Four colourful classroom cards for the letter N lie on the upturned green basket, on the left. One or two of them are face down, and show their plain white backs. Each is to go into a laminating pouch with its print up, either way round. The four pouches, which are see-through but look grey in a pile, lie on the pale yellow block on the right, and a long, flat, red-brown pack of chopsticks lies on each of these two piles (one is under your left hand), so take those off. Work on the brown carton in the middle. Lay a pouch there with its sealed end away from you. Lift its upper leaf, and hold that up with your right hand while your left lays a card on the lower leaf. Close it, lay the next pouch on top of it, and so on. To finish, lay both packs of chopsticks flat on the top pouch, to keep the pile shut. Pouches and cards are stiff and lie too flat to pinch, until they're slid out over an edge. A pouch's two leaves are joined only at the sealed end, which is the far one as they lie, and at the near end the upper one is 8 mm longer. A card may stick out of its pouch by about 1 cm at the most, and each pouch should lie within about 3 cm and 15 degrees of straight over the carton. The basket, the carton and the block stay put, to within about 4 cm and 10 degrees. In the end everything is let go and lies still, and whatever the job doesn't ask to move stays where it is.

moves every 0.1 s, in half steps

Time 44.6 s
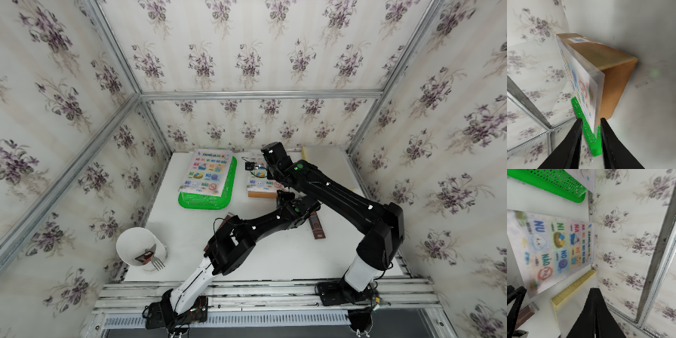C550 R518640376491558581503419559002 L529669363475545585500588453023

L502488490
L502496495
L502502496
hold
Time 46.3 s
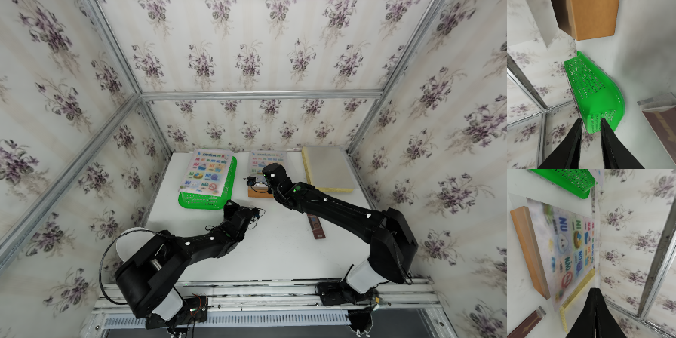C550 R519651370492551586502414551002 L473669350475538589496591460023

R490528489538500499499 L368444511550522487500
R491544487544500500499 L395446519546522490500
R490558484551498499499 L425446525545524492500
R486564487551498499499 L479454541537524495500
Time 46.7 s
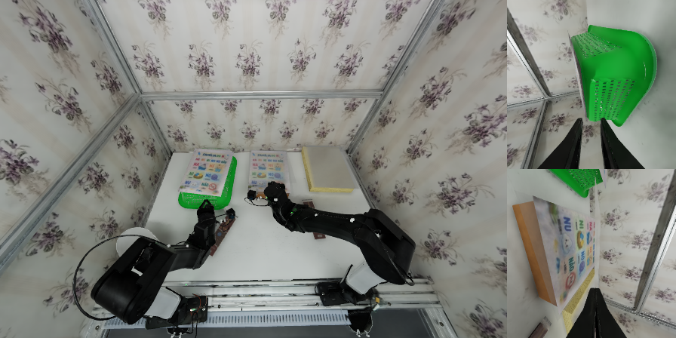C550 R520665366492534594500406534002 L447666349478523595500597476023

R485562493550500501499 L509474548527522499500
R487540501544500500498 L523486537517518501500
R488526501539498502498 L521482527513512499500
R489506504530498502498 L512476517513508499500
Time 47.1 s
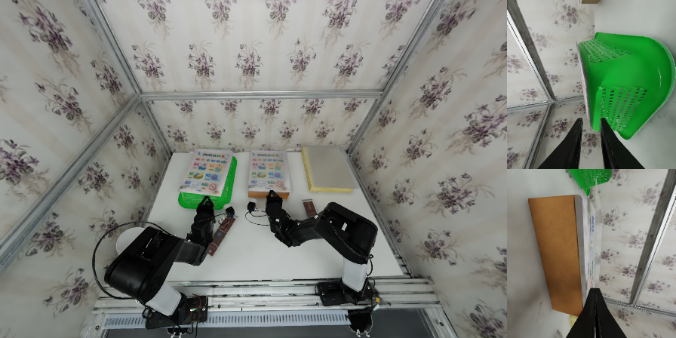C550 R519678365493519598499402519002 L448666353484518597499598481023

R490496502523498504498 L507482514511504500500
R489484504516498503498 L506486511508504501500
R488478503514498504498 L504490511506504501500
R488476503512498503498 L502492510504504500500
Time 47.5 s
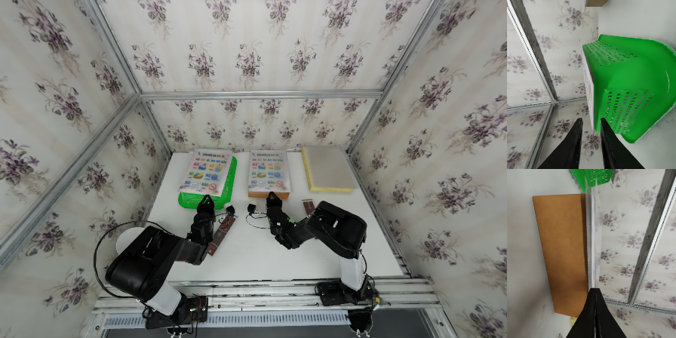C550 R519679366492516598497401516002 L449664353486516598499599484023

R488476503511498505498 L499496506
R488476503511500505498
R488476503511500505498
R490476502511500505498
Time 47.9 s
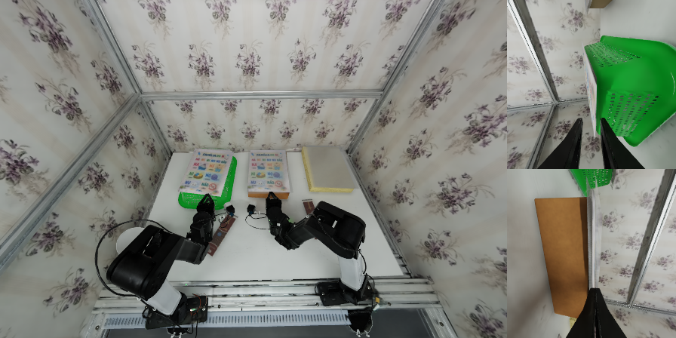C550 R519680365491515599496401515002 L449663354487514598499599485023

R493476506510500507498
R497476507509502509498
R498478505507502508498
R500484504506502507498
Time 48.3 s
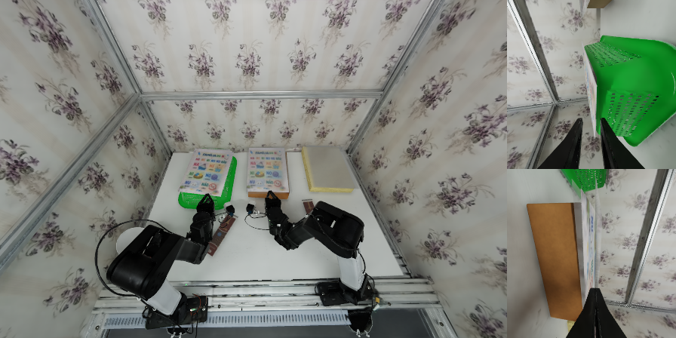C550 R518677366491512599498401512002 L449663354487514598499599485023

R501492503
hold
hold
hold
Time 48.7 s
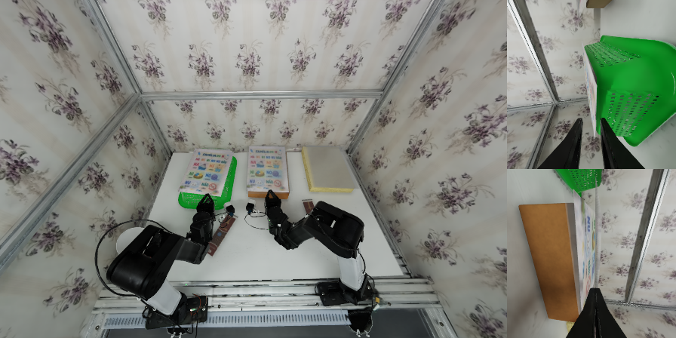C550 R517676366491510599500400510002 L449663354487514598499599485023

R502504501
hold
hold
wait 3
R500500500498500499514
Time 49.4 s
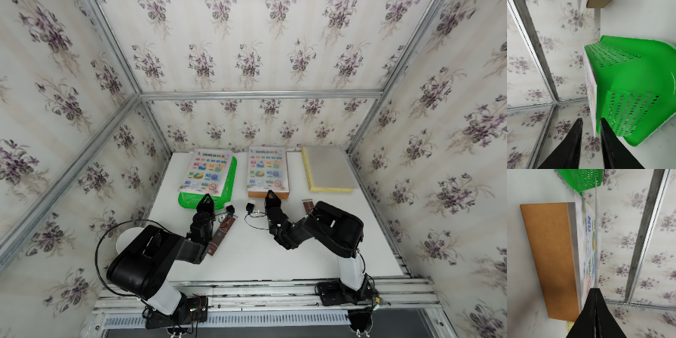C550 R517676366491510599499401510003 L449663354487514598499599485023

R500500500500500500509
R500500500500500500506
hold
hold
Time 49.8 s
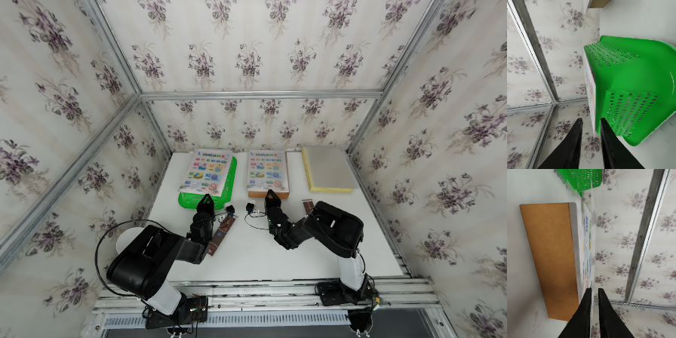C550 R517676366491510599500401510011 L449664354487515598499599485023

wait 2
R500500500491500500500
R500500500484500502500
R500498500469500501500
R500488500461498504500
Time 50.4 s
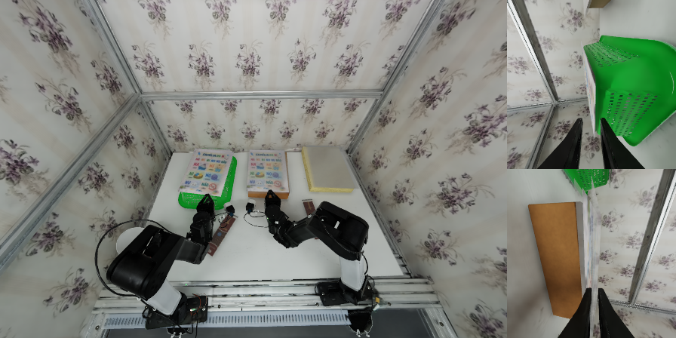C550 R517677366492518598500402518011 L449664354487515598499599485023

R498488499452498505500
R503506497445498501500
R508526493447498496500
R511538485450496493500
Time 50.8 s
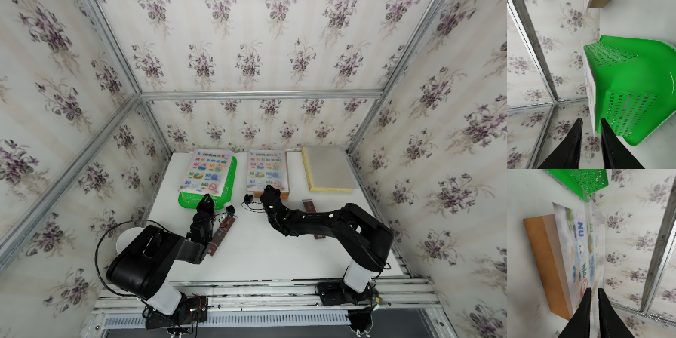C550 R515672367491535593505407535011 L449664354487515598499599485023

R512536468461496493505
R511520457474496495505
R508500449486498498507
R508490449493498501505
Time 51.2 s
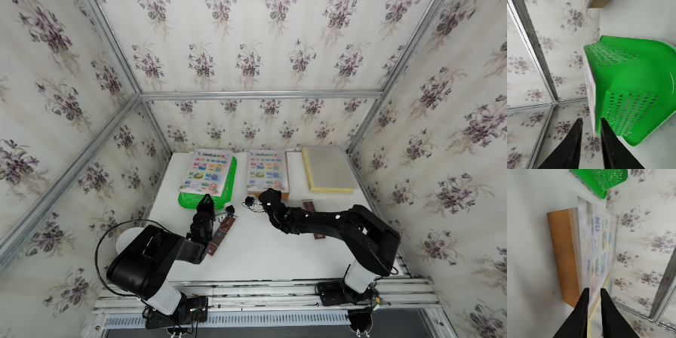C550 R516675363491545589503411546018 L449664354487515598499599485023

R560490444503498499506
R621490447511500494500
R662482452520502494506
R663460468529500498500
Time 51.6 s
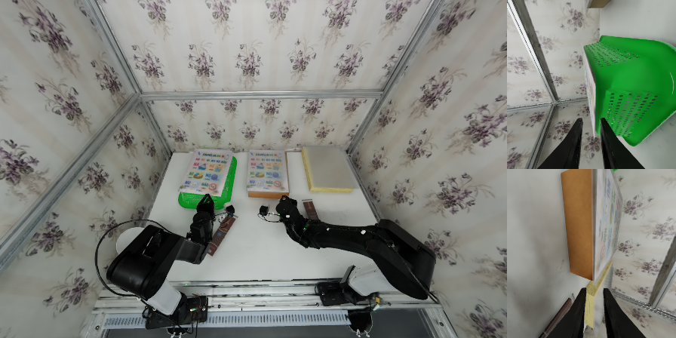C550 R536676353495543590501410543025 L449664354487515598499599485023

R648456492532494501500
R639462508530490501500
R635474532526486501500
R625482543523480497500
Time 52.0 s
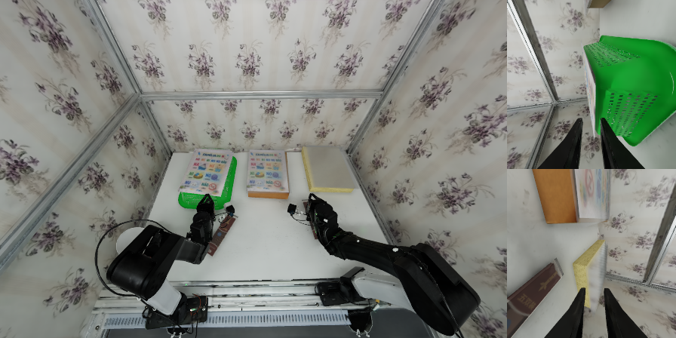C550 R566674356502533594506406533026 L449664354487515598499599485023

R618484551523474497500
R607486550522470495500
R588500539520468496500
R570506534520466496500
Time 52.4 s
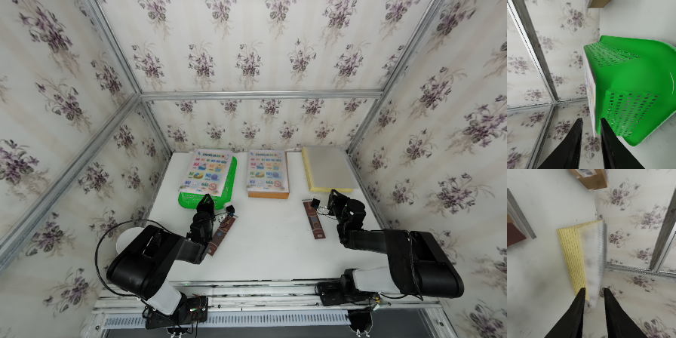C550 R592678363503530595507405530026 L449664354487515598499599485023

R554510531520468496500
R549512527520472496500
R523500528518476495500
R498488534516478494500
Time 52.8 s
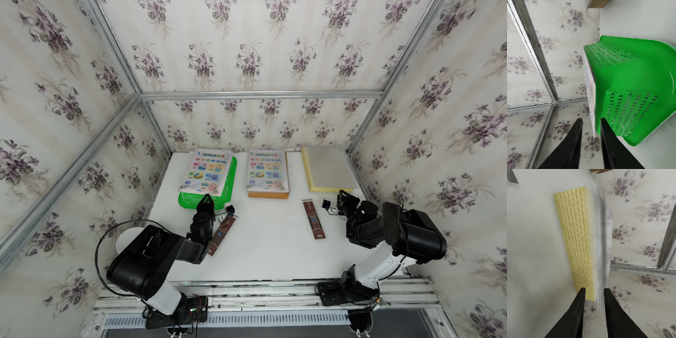C550 R603684368497527596507404527026 L449664354487515598499599485023

R481476527514480493500
R480480515510484493500
R479492502504488495500
R481498498502490496500
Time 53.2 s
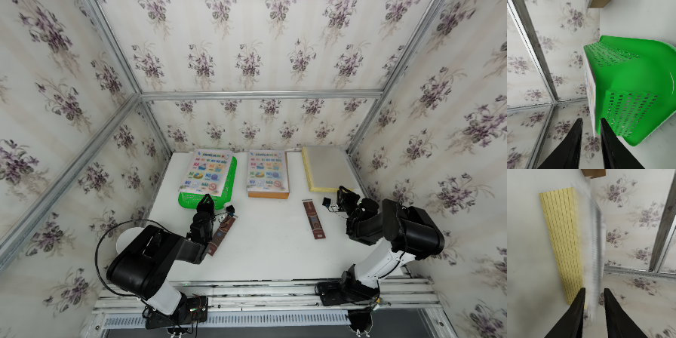C550 R603681371494522597504403523026 L449664354487515598499599485023

R483500499501490498500
R484502497501490498500
R486502498501492498500
R490502498
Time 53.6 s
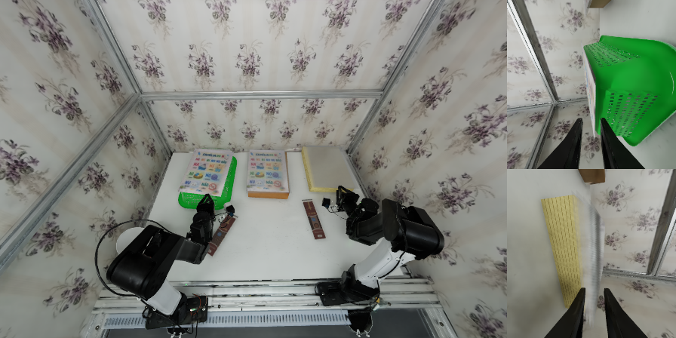C550 R601681371492521597503402522026 L449664354487515598499599485023

R495504498
R497504497
R499504497
R499504497
R501504498
R501504498
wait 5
R504502506 L500502504
R506502511 L500502509
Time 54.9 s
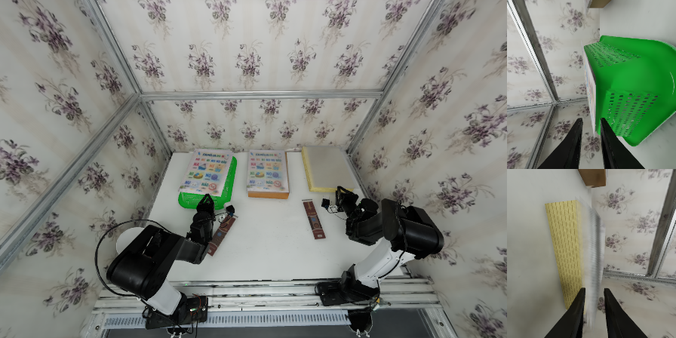C550 R600681371490521597502402522026 L449664354487515598499599485023

R507502514 L501502512
R511496520 L501506513
R511492525 L501512512
R511492525 L501514512
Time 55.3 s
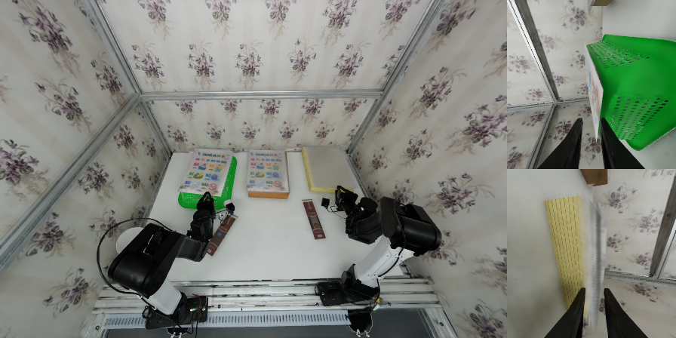C550 R601682373490522597502403522026 L449662356486513598500599486023

R510494518 L503514508
R508496512 L503512503
R506496507 L502512501
R506496507 L502512501
R506496507 L502512501
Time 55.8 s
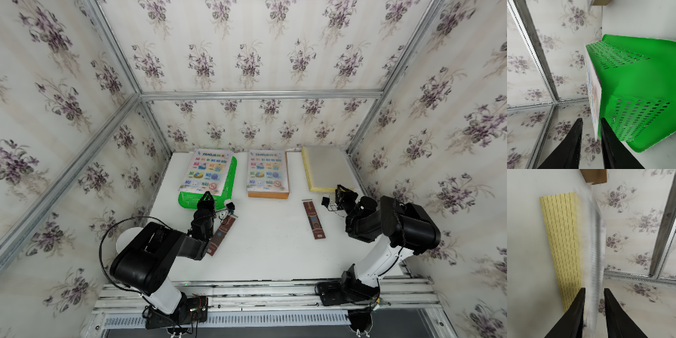C550 R601682374490521597502402522026 L449663357486514598500599486023

R506496507 L502510501
R506498507 L502508501
R505500504
hold
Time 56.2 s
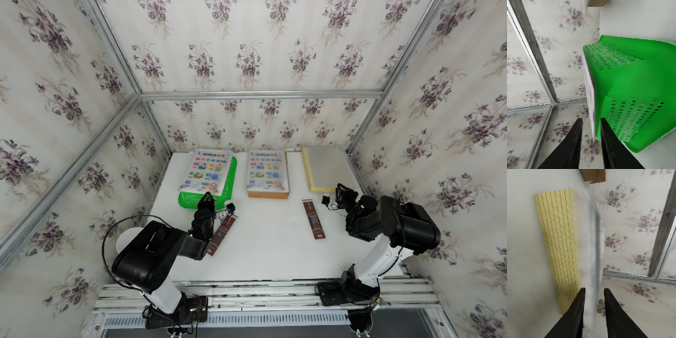C550 R602681375490521597502402521026 L449664357487515598499599485023

hold
hold
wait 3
L500498504
L500498509
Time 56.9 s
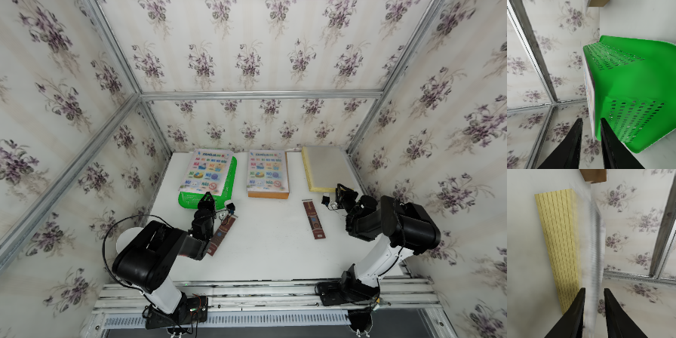C550 R602682375490522597502402522026 L449664357487515598499599485023

L501498507
L500500504
L500502500
hold
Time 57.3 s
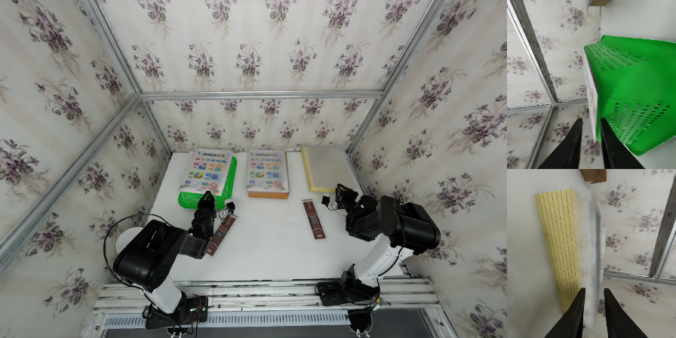C550 R602682375490522597502402522026 L449664358486514598500599485023

R500500500500500500473 L502502501499502502477
R500500500500500500473 L502502501499502502477
R500500500500500500490 L500502500499502502492
hold
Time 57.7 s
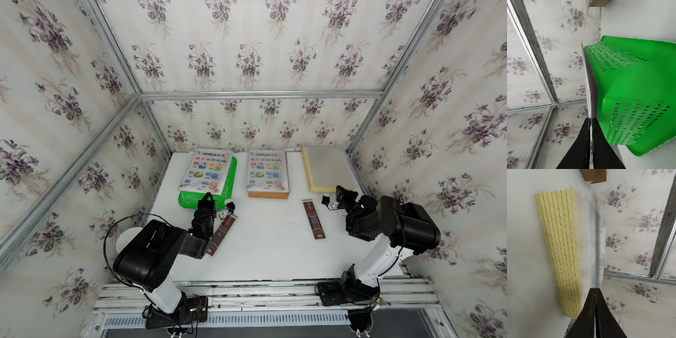C550 R602682375490522597502402522003 L449664358487514598500599485002

hold
hold
R499500488
R498500475
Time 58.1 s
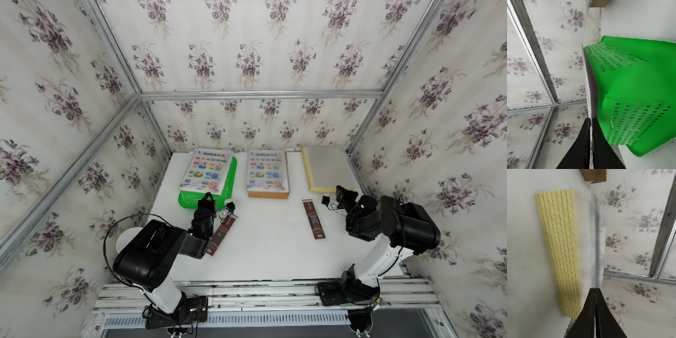C550 R602682375490522597502402522003 L449664358487514598499599486002

R497500463
R494500455
R493498466
R494498480
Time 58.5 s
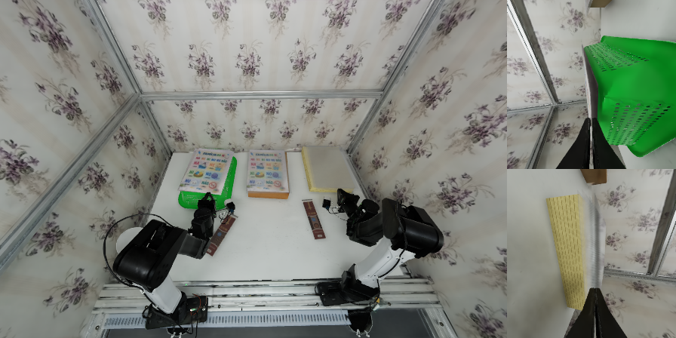C550 R602682370491521597502402522003 L449664358487514598499599486002

R495498487
R494500489
R494500489
R494498489
R495498491
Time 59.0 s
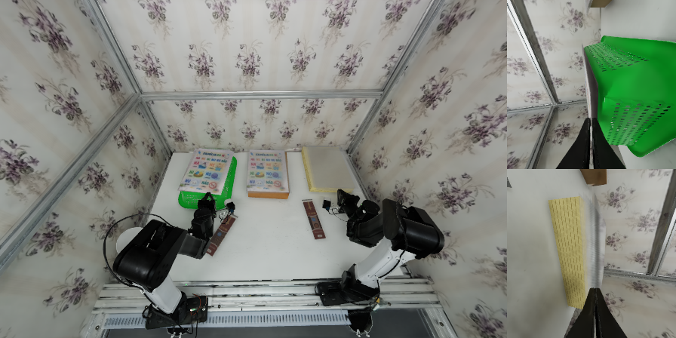C550 R602682369490521597502402522003 L449664358487514598499599486002

R496500494
hold
hold
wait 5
R500500500499500502530
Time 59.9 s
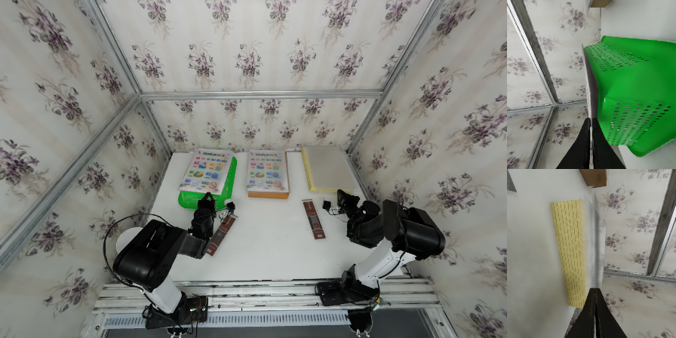C550 R601682369490521597502402522003 L449664358487514598499599486002

R500500500499500502530
R500498500500500500521
R501494503
R501492503
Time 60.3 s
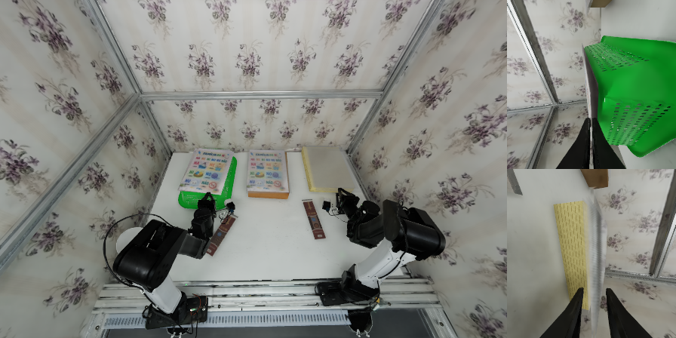C550 R601682368489523597503403523031 L449664358487514598499599486002

R501494503
R503496508504500500500 L501484498503498499499
R503498512507500499500 L502464496505498498499
R503498519512500499500 L502446496507498499499
R503500523513500499500 L502430496512496499499
R502496521512500499500 L503438499512498497499
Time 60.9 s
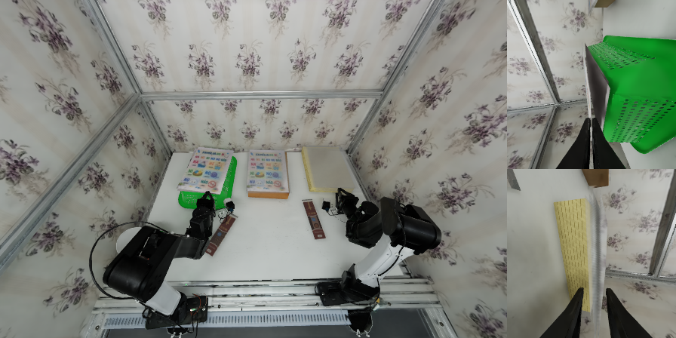C550 R601684370489521597503402521032 L449660357487514598499599486002

R504488515512500499500 L501454503512498497499
R504486511510502498500 L503466503510498498499
R502490510507500499500 L502466505510498498499
R502496510 L502464505511498496499
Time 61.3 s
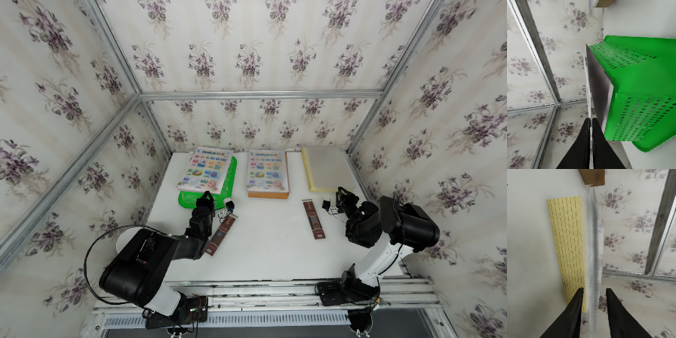C550 R602682370490518598502402518032 L449660357487514598498599485002

R502498510 L502462505512496497499
R501500507 L502462505513498495499
L502466505511498496499
L503474503508498497499
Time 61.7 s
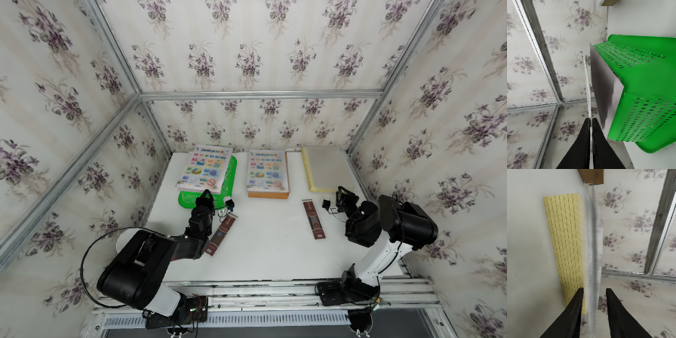C550 R602682371490517598502401517032 L449656358487512598499599488002

L503482503506498496499
L502492501
hold
hold
